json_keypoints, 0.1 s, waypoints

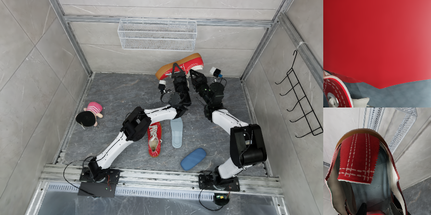R 461 -144 319, 85 51 14, 30 -24 -92, 27. L 485 -65 320, 89 28 37, -43 17 89, 86. Camera -174 -27 938, 56 3 -83, 6 -100 0
{"right": {"points": [359.3, -206.0, 301.9, 453.6, -138.6, 340.7, 467.8, -150.0, 297.5]}, "left": {"points": [379.1, -98.1, 275.5, 462.8, -55.9, 367.1, 507.9, -73.7, 273.2]}}

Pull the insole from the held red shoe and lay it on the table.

{"right": {"points": [369.5, -202.4, 313.0, 462.4, -136.0, 356.9, 478.8, -147.4, 313.3]}, "left": {"points": [377.1, -101.4, 277.2, 469.7, -63.5, 351.0, 497.4, -74.3, 293.2]}}
